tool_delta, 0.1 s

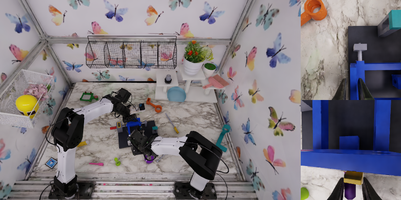R -59 847 337, -29 89 35, 95 23 21, 28. L -89 796 502, 49 87 11, 19 1 -98, 21. Camera 881, 1 77 63, 100 -1 0

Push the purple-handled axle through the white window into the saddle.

R504497500502502500501 L500500500500500500501
